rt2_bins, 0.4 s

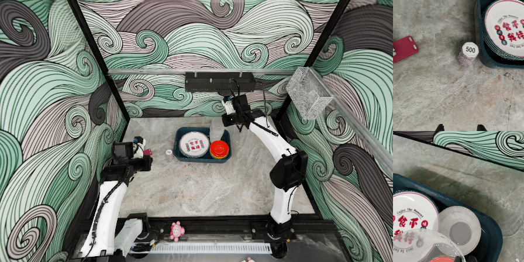R 498 -102 248, 63 31 -71, 39 -92 -6, 7. L 260 284 214, 64 -19 -74, -8 -98 18, 29. Camera -125 53 884, 65 0 -76, 0 -100 0

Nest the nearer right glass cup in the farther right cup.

0 148 127 126 128 129 127 255 128 128 128 128 128 128 174
